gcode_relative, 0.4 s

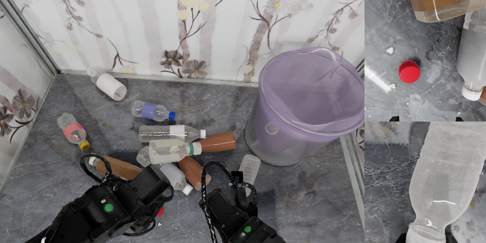R 281 -151 45, 51 -19 -84, -3 -98 20, 33. L 250 80 103, 22 -20 -96, 82 -49 29, 45. Camera 149 -9 751, 49 5 -87, 9 -100 -1

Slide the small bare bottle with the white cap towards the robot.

T1 G91 G1 X0.1 Y0.4 Z0.1 A0.0 B-0.2 C0.0 S49.9
T2 G91 G1 X0.0 Y0.0 Z0.0 A0.0 B0.0 C0.0 S45.5
